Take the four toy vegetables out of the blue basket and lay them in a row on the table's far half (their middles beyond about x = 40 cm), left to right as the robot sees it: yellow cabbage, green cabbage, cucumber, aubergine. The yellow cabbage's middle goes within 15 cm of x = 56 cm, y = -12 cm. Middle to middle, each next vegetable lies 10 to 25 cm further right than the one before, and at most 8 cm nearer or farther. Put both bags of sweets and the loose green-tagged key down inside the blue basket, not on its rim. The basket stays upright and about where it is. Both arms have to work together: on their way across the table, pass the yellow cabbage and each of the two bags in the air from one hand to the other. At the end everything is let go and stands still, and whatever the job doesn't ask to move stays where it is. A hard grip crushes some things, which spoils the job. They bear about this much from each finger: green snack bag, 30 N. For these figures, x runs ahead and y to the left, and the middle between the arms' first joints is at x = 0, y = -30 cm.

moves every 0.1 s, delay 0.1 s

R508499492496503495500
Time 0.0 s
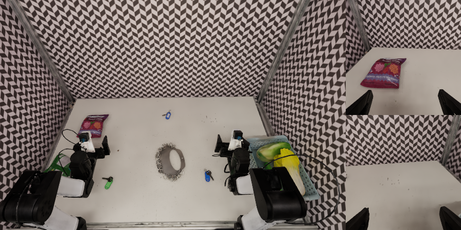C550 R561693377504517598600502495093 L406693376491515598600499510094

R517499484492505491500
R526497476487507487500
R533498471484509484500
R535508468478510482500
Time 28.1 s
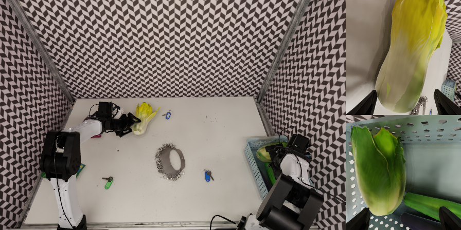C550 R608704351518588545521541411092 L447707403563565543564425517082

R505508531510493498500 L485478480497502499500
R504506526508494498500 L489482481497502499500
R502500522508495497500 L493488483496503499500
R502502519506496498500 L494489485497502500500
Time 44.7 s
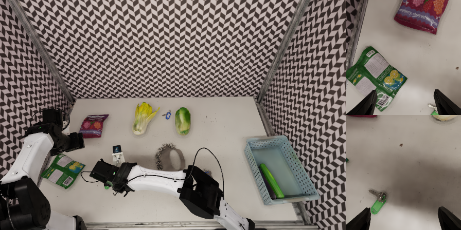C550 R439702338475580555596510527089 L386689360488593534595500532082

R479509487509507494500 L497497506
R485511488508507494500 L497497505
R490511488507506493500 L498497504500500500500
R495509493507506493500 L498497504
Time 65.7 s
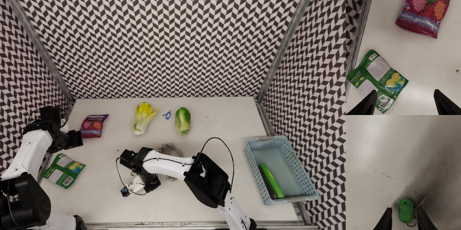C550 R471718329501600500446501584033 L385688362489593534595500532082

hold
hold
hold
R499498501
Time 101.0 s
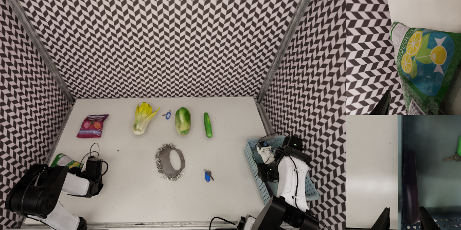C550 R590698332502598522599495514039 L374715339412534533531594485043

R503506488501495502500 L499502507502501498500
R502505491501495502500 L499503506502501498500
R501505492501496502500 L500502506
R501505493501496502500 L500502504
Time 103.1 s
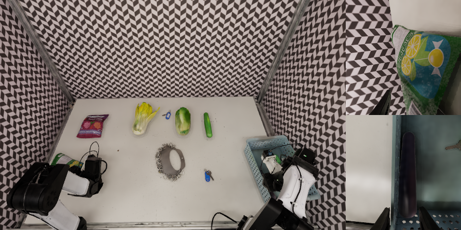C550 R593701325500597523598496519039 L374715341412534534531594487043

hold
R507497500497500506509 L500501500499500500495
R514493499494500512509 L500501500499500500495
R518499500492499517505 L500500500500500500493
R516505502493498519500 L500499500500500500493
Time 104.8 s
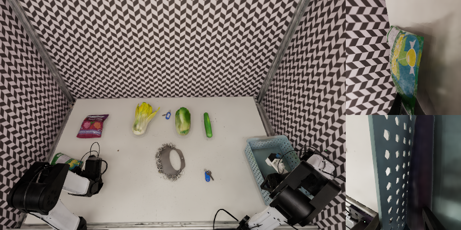C550 R593709324458590510590541514048 L374716341413535534532593485011

R510535508501497496500 L499498500
R511534508502496496500
R511533508502496495500 L500498500
R511533508502496495500 L500498500
R511533508502496495500 L500498500
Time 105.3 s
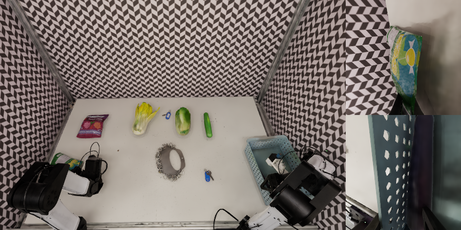C550 R593709324457590511590542514048 L374716341413536534532593485010

R512533508502496495500 L500498500
R511533508502496495500 L500498500
R511533508501496495500 L500498500
R511533508501496494500 L499498500
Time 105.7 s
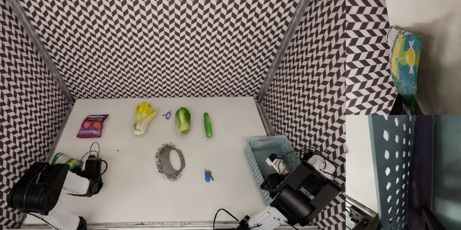C550 R593709324457590511590542514048 L374716341413536534533593486009

R511533508501496494500 L499498500
R511533508501496495500 L499498500
R511533508501496494500
R511533508501496494500
R511533508501496494500
R500500500500500500500 L500500500
hold
R501499499
R502500501
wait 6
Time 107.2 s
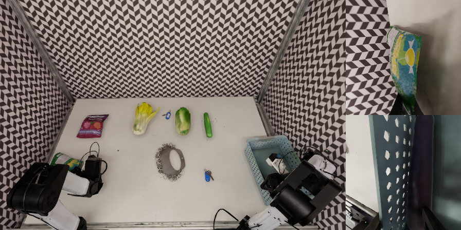C550 R593708324456589511590542514048 L374716341413536535533593486009

hold
hold
hold
hold
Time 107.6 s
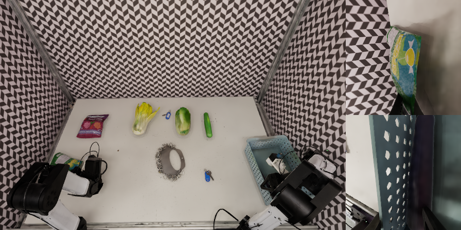C550 R593708324456589510589543514048 L374716341413535534533594487009

R502490501
R502479501
R503470501501499495500
R504464499500499492500
R507470497500499488500
R509476495499499488500
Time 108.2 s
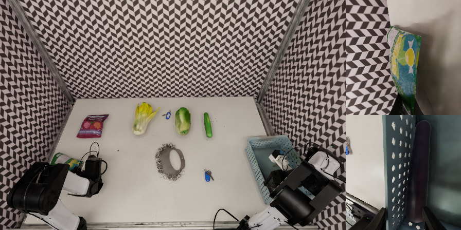C550 R596703325460591512591538515048 L374716341413535534533594487009

R507485494498500490500
R506491494497501493500
R506493495498501493500
R507492496499501493500
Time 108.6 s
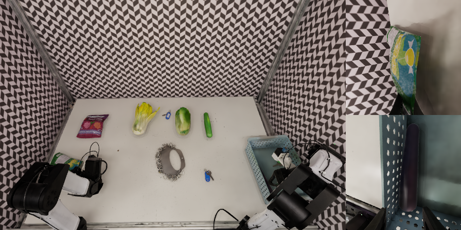C550 R599700325468594511594530517048 L374716340413535534533594487009

R508492497500501493500
R508492498500501493500
R507492498500501494500
R504491498500501495500
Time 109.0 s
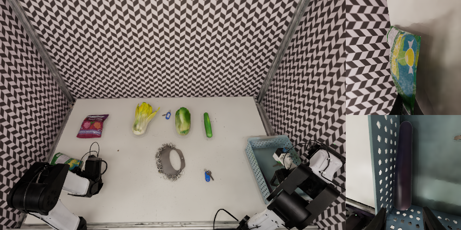C550 R601701325472596510595526517048 L374716340413535534533594487009

R502490497500501496500
R500490497500501497500
R499490497
R498490498
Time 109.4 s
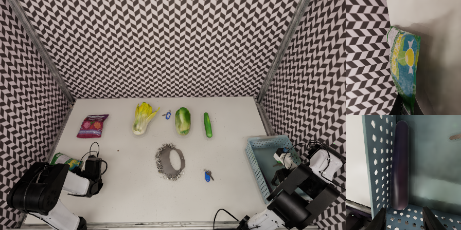C550 R602701325474596510596524518048 L374716340413535534533594486009

R498490498
R498491498
R498494497
R497497497
R497500497
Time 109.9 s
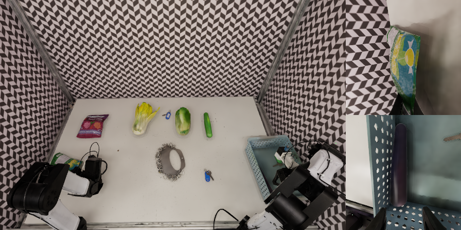C550 R603699325477597511596520518048 L374716340413535534532594486009

R498500498
hold
hold
hold
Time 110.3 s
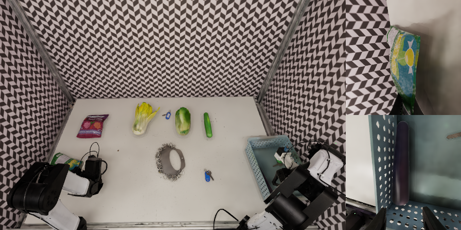C550 R602698325476597510596522517048 L374716340413535534532594486009

hold
R497514506500501502500
R495526512499503505500
R495527511499503505500
R493532511499502507500
R492531510501502508500
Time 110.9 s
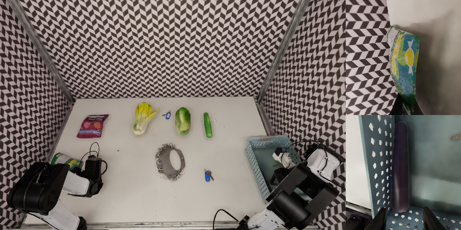C550 R602703326475596509596524515048 L374716340413535534532594486009

R493524509501502506500
R491524508501501507500
R491522507502501507500
R489523506502500508500
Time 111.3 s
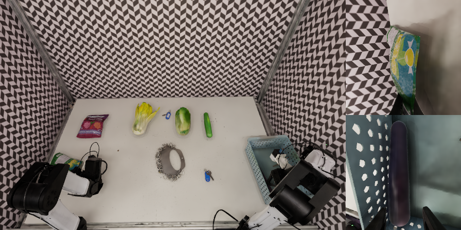C550 R600709328471595509595528513048 L374716340413535534532594486009

R490520504501500507500
R491517504501500507500
R491516504501500506500
R490517503501500507500
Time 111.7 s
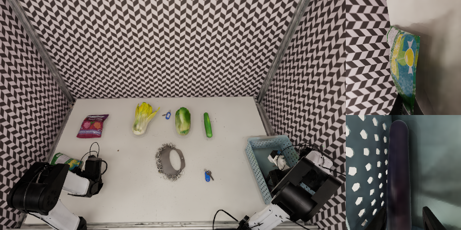C550 R599712329468594510594531513048 L374716340413535534532594486009

R489518502501500507500
R489517503501500507500
R490516503501500507500
R491513502501500506500
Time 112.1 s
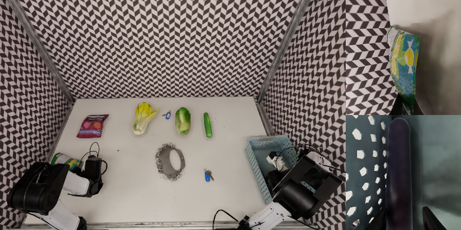C550 R598715329464593510593534513048 L374716340413535534532594486009

R492511502501500505500
R493510501500500504500
R493510501500500504500
R493509501500500504500
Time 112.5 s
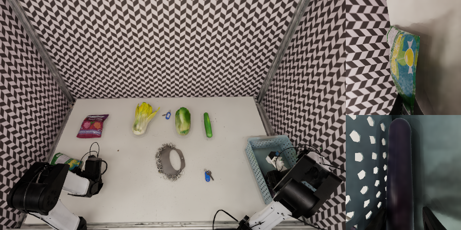C550 R598715329463592510593535513048 L374716340413535534532594486009

R493509500500499504500
R494508500500499503500
R496504500
R496502500
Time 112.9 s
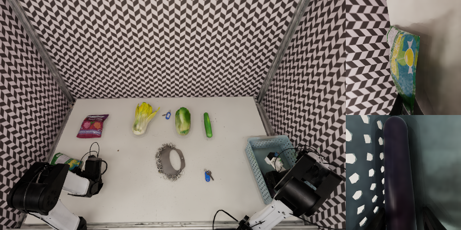C550 R597717329462592510592537513048 L374716340413535534532594486009

R497500500
R497500500
R497500500
R498500500
R498500500
hold
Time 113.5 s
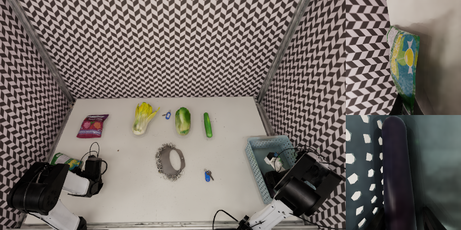C550 R596718330461592510592538513048 L374716340413535534532594486009

hold
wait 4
R500500498500500500495
R500500498499500500495
R500499498499501500493
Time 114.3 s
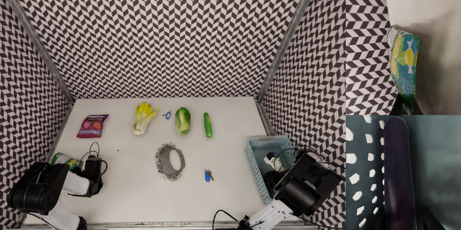C550 R596718330460591511591538514045 L374716340413535534532594486009

R501499499499501500493
R502499500500501499493
R503499500500501499493
R503499501500501499493
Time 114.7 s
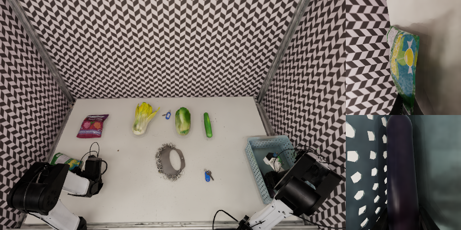C550 R595718329459591510591539513037 L374716340413535534532594486009

R503499501500501499495
R503499501500500499495
R503499501500500499506
R503499501
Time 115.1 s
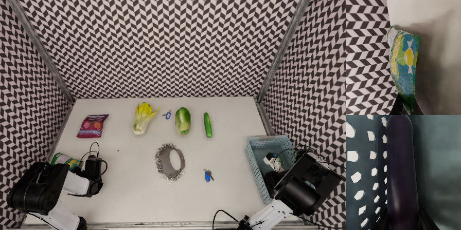C550 R595718329459591510591539513036 L374716340413535534532594486009

R503499501
R503499501
R502499501
R502499501
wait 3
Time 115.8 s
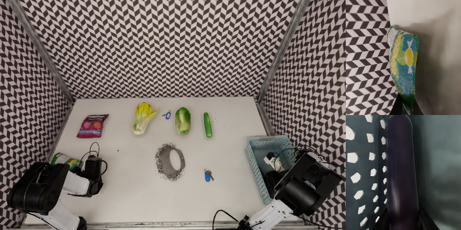C550 R596717330460591510591539513036 L374716340413535534532594486009

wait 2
R502480501500500498500 L500479500
R505458503500500496500 L500458500
R506446504501501494500 L501454500503501497500
R503442504501500494500 L501461498506501495500
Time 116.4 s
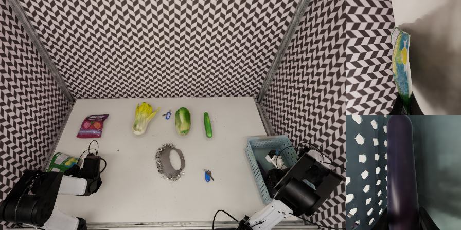C550 R598712331462592510592537513036 L374709342414535536534593489009

R498446500500500496500 L501480492503502493500
R495462497 L501493491500502495500
R491469506498501500500 L500491494504501493500
R487470516498502500500 L500488496507501491500
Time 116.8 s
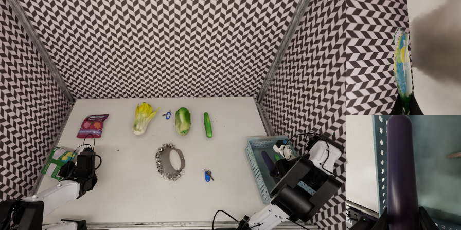C550 R600697333467594511594532513036 L375701341418539541540591493008

R486467528499503499500 L500484497511501489500
R490476521500504500500 L500485499510501492500
R488488523499505502500 L501486500510501492500
R485496528498506504500 L502486501510502491500
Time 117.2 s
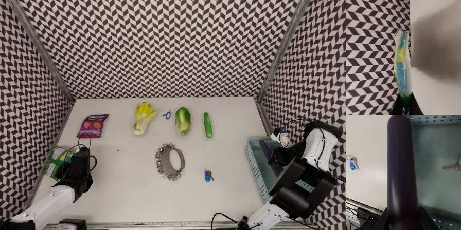C550 R597688341470595512595529514036 L376698340422543545548588500008

R484496539499506504500 L502482501513502489500
R487496535501505503500 L501482502512501491500
R487497535502506503500 L502482503512501490500
R487499537502507503500 L503482503512502489500
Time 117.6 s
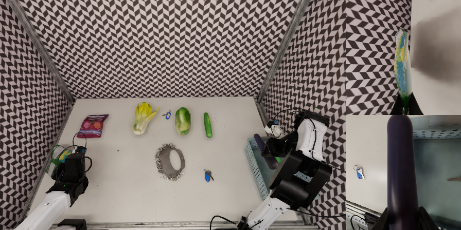C550 R593688350468594509594531510036 L376696340427546550556583506008

R486500545503507502500 L504479502514502488500
R487500538504505502500 L503479503513502491500
R488500539504506502500 L504480504512502490500
R489500542504507502500 L505481504512502489500
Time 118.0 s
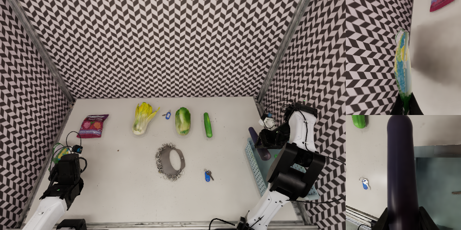C550 R588689360467594509594533506036 L377692339432548556564576512008

R489500550504507502500 L506479503514503487500
R489501541504505502500 L505479504513502490500
R487504540504505503500 L507480504513502489500
R488507540504506503500 L508480504513503489500
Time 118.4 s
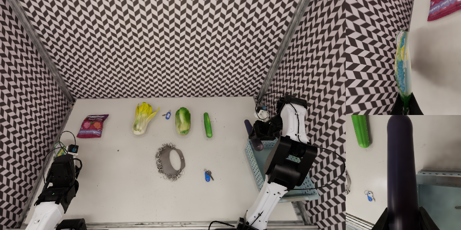C550 R585690372467594511594533502036 L379690339439550561572567517008

R487509547505506502500 L509478503514503487500
R489508539505504502500 L506479503513502490500
R488512538505504502500 L509479505513503489500
R490515539505505502500 L510480504513503488500
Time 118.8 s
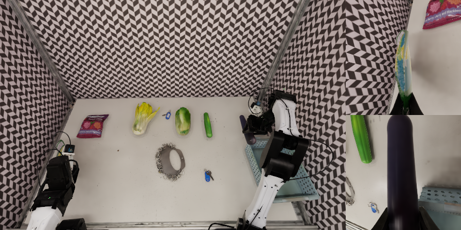C550 R581693382466593512594534498036 L381688339446552566580557521008

R490519545505506502500 L512478503514504487500
R491516537505504502500 L509478504513503490500
R490518537505504502500 L511478504514503489500
R491519537506504502500 L513479504514504487500
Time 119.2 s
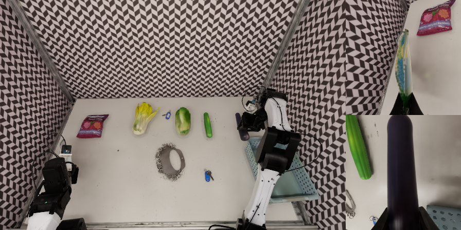C550 R579700391466593513593535493036 L384686338453552572586546523008

R491523543506505502500 L515477503515504485500
R491529540506504502500 L519476503516505482500
R491532536505504503500 L524474503518506480500
R494531527505503502500 L527474503519507477500
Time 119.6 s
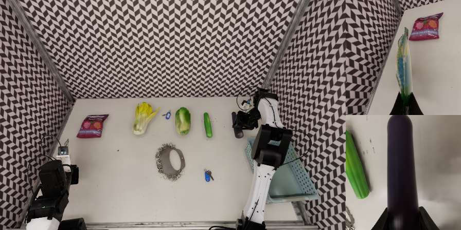C550 R576709400466593514593536490036 L389684338463552577592530524008

R497529523507502501500 L528474502519508476500
R498517518507501501500 L529475502517509475500
R497510513506500501500 L530476501516509475500
R497504512505500501500 L530477501515510476500
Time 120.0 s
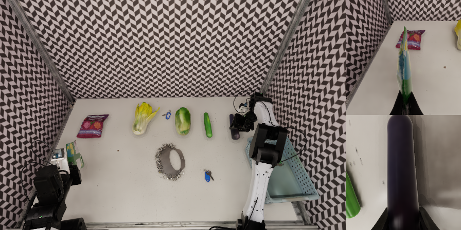C550 R576717403466593516592536488036 L396680337479547586598505521008

R496503509505500501500 L528477501514510479500
R496504508504499502500 L524479501513509482500
R496504507504499502500 L517482501510506488500
R497501506503499501500 L515484501509506490500
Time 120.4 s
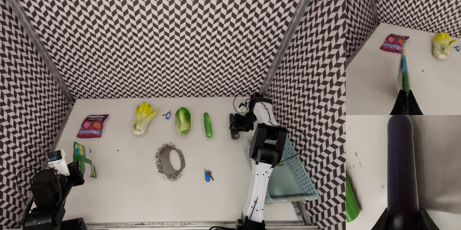C550 R576718404466592518592537488036 L403677337494542591597483514008

R497501504 L513486501508505491500
R498501502 L514486501508506491500
L513487501508506492500
R500502499 L513489500507506492500
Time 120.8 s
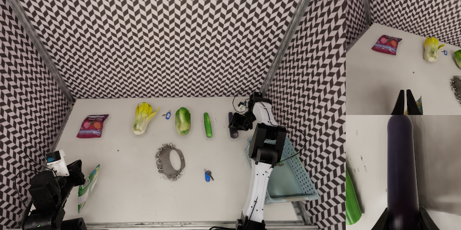C550 R575717406465591520592538490036 L406675337501538592596472510006

R501502499 L511490500507505493500
R500500500 L500500500500500500500
L500500500500500500500
hold
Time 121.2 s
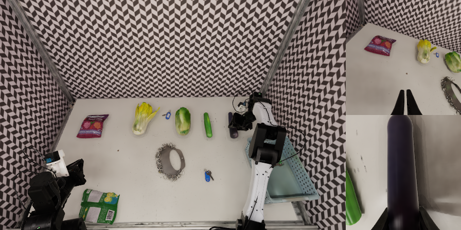C550 R575718406465591520592538490036 L408674337506536593594466507006

R500498500
R500497501
R500497501
R500497501
R500497501
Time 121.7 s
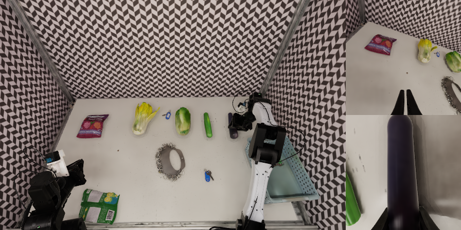C550 R575718406465592519592538490036 L408674337506536593594466508006

R501498501
hold
hold
hold
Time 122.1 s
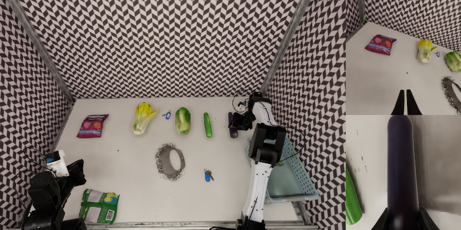C550 R575717406465591520592538490036 L408674337506536593594467507006

hold
hold
R500501499501500500514
R500500499501500500512
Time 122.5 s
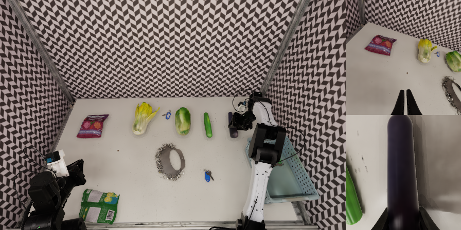C550 R575717406465591519592538490038 L408674337506536593594467507006

R500501499500500500508
hold
hold
hold
R505485497 L501503498497500497540
